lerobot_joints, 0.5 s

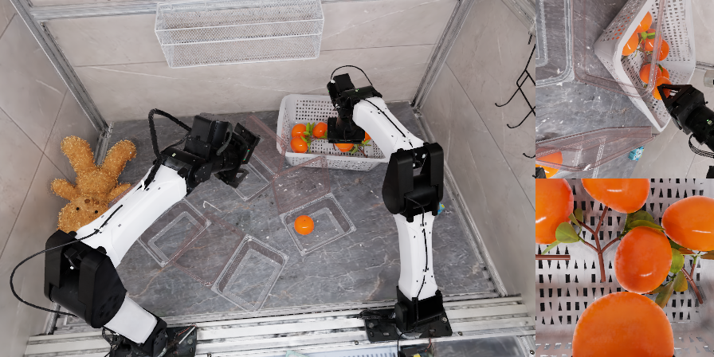R joints 12 129 117 -61 12 19, 507 -237 119, 32 -14 -94, -18 -98 8, 44. L joints -30 91 77 -27 13 -79, 378 41 241, 52 -56 -64, 45 -46 76, 92. Camera -126 24 889, 55 -2 -83, -7 -100 -2
{"right_j1.pos": 11.9, "right_j2.pos": 128.8, "right_j3.pos": 117.2, "right_j4.pos": -60.8, "right_j5.pos": 12.1, "right_j6.pos": 19.0, "right_grip.pos": 48, "left_j1.pos": -29.8, "left_j2.pos": 91.1, "left_j3.pos": 77.0, "left_j4.pos": -27.1, "left_j5.pos": 13.1, "left_j6.pos": -79.0, "left_grip.pos": 100}

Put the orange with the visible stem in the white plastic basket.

{"right_j1.pos": 11.7, "right_j2.pos": 129.6, "right_j3.pos": 111.4, "right_j4.pos": -54.6, "right_j5.pos": 11.3, "right_j6.pos": 18.9, "right_grip.pos": 43, "left_j1.pos": -29.8, "left_j2.pos": 91.1, "left_j3.pos": 77.0, "left_j4.pos": -27.1, "left_j5.pos": 13.1, "left_j6.pos": -79.0, "left_grip.pos": 100}
